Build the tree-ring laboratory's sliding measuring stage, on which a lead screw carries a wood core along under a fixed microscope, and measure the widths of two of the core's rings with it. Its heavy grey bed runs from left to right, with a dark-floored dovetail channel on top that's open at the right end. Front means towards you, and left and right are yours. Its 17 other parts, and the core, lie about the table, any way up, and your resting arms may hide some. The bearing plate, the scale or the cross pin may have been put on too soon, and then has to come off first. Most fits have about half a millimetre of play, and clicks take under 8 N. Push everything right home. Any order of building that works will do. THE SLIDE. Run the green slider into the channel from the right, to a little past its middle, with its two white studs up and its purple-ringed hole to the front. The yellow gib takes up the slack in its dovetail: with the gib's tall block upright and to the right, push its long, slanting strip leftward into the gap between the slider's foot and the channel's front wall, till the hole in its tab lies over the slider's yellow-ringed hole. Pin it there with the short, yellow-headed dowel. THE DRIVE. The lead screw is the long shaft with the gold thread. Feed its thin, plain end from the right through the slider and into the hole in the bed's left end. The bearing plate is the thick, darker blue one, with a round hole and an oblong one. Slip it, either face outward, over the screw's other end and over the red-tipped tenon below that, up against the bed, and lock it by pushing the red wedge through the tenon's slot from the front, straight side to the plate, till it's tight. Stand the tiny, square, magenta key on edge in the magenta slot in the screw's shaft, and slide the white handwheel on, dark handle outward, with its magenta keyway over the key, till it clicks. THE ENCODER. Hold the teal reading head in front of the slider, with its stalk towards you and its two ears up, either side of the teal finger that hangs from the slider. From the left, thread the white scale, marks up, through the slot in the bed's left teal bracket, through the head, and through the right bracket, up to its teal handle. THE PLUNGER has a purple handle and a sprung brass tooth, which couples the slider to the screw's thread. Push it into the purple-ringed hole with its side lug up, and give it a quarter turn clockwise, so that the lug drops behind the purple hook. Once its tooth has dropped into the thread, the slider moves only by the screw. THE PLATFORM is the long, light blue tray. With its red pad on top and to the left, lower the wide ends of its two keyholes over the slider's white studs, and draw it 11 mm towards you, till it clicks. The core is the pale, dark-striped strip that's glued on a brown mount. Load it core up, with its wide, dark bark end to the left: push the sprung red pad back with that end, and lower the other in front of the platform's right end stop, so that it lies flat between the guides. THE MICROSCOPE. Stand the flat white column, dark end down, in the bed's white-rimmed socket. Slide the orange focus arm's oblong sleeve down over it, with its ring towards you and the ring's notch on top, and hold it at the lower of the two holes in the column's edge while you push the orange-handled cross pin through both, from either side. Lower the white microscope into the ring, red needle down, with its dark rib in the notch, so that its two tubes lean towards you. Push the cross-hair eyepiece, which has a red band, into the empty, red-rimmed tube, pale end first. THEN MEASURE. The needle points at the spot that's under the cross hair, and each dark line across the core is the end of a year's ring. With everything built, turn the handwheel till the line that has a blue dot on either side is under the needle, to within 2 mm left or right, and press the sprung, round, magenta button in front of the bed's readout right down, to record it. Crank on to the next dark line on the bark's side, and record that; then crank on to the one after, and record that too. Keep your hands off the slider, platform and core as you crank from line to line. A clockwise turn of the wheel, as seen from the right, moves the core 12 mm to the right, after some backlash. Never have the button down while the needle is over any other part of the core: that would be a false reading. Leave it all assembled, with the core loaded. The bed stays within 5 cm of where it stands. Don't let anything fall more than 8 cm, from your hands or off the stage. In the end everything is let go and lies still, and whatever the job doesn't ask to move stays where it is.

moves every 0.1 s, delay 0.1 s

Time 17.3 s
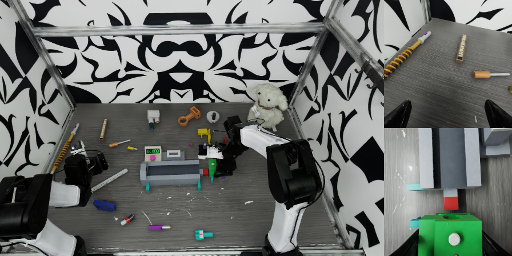C550 R523701364456590496501504600068 L396699376475543587595493531090

R483485500506496506490
R484486501505497506490
R483486500505497506490
R484486500505497506490
R484486500505497506490
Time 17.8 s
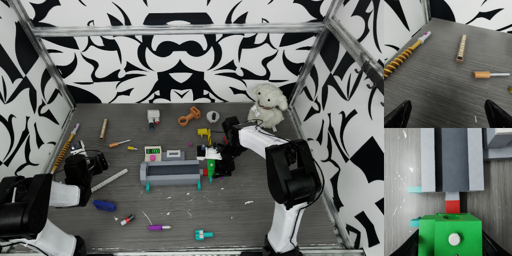C550 R522701364457590496500504600068 L396699376475543587595493531090

R484486500505497507490
R484486500505497507490
R484486500505497507490
R485486500504497506490
R493488501502499505490
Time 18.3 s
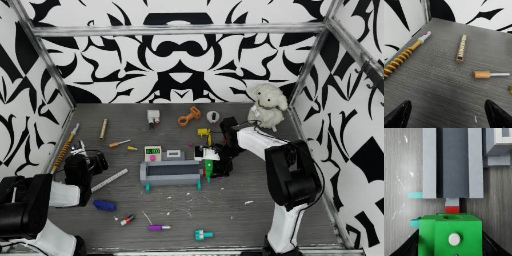C550 R518700364454589498497501600068 L396699376475543587595493531090

R502491503
R504495503
R505498503
R505499502
R503499501
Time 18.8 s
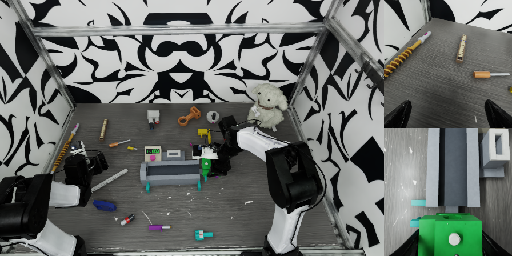C550 R517698364451587499496499600068 L396699376475543587595493531090

hold
hold
hold
hold
R500499502
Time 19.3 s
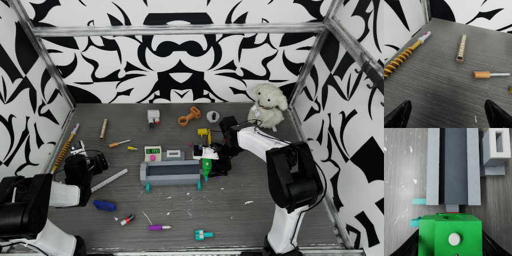C550 R517698363451587498497500600068 L396699376475543587595493531090

R500499502
R500499502
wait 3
R498501501501500499490
R495502500
R493503500501500498490
R491504500
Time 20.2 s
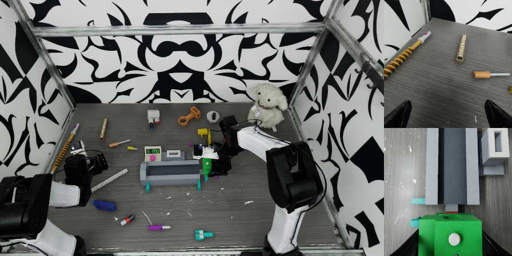C550 R517698364451587499497500600068 L396699376475543587595493531090

R492503500
R494503501
R497503502
R498503502
R498503501
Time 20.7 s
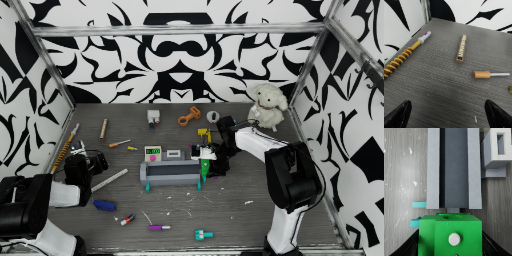C550 R516698363452588499497500600068 L396699376475543587595493531090

R498503501
R498503501
R499503500
R499503499
R500503499
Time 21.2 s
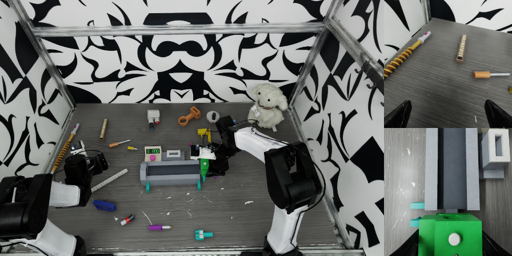C550 R515698364452588500497499600068 L396699376475543587595493531090

R500503499
R501503499
R501503499
R499504498
R498505498500500499490
R498505498
R499505498
R501505497
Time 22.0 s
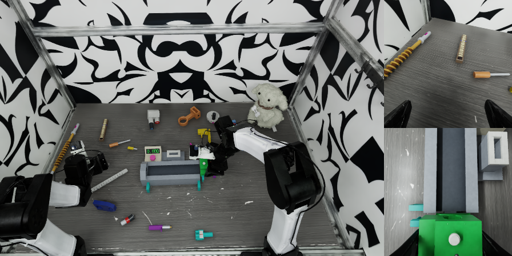C550 R514698364453588501497497600068 L396699376475543587595493531090

R502505497
R502505497
R502504497
R501502499
hold
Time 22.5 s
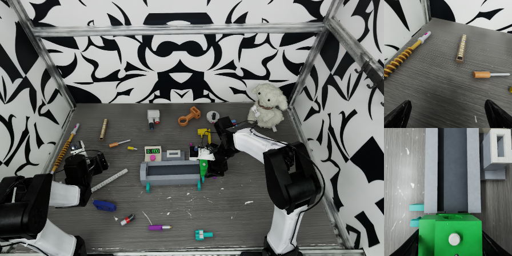C550 R514699364453588500497498600068 L396699376475543587595493531090

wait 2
R500501500
R499500500
R498500500
R498500500
R497500500
R496500500
R494500500
R493500500
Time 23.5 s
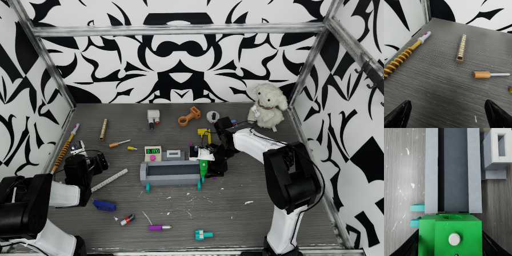C550 R514699363453588500497499600068 L396699376475543587595493531090

R493499501
R492498502
R494498502
R494498502
R495498503
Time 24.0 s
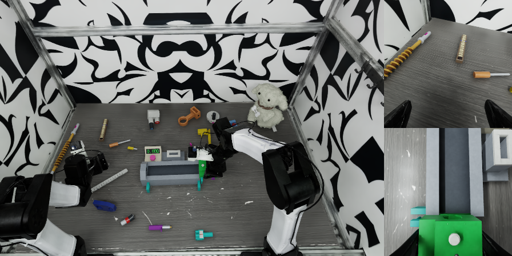C550 R513699363453588500498499600068 L396699376475543587595493531090

R495498503
R495498503
R495498503
R495499502
R497499502
hold
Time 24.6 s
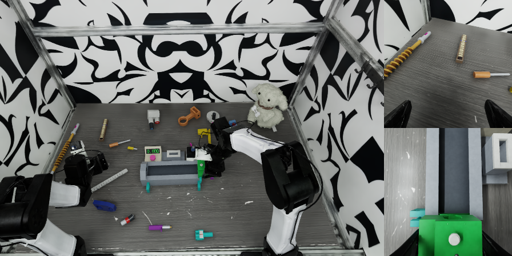C550 R512699363453588500497499600068 L396699376475543587595493531090

hold
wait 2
R496499500
R492500500
R487500500
R484500500
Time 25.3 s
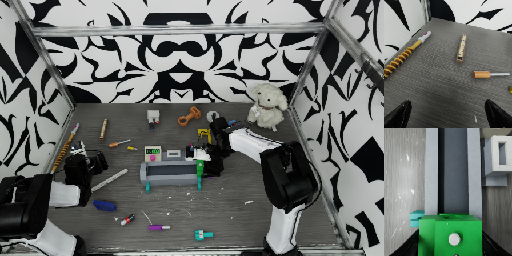C550 R510699363453588500497499600068 L396699376475543587595493531090

R480500500
R478500500
R476500500
R475500501
R475500501
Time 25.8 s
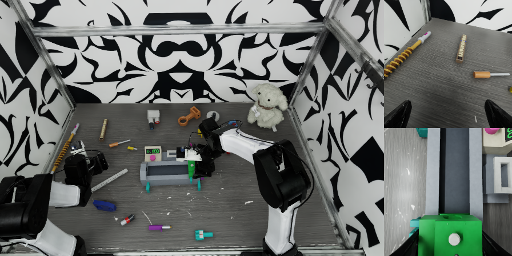C550 R502699363453588499496499600068 L396699376475543587595493531090

R475500501
R475500501
R475500501
R475500502
R475500502
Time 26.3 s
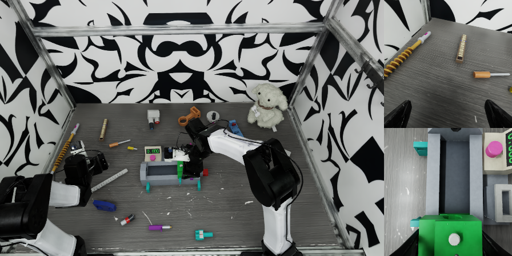C550 R491699362453588499496499600068 L396699376475543587595493531090

R475500502
R477500502
R484500502
R487500502
R488500502
